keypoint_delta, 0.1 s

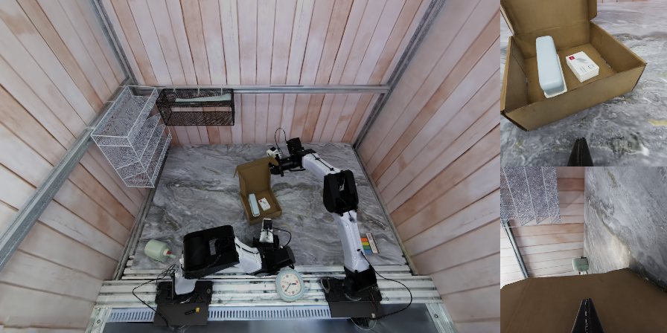R 56 750 594, -96 24 -15, 24 97 3, 0. L 58 847 344, 3 40 91, 100 3 -4, 0. Camera 878, 0 77 64, 100 1 0

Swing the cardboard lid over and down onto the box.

R500498501499501500499501500 L502497500498491505498491504
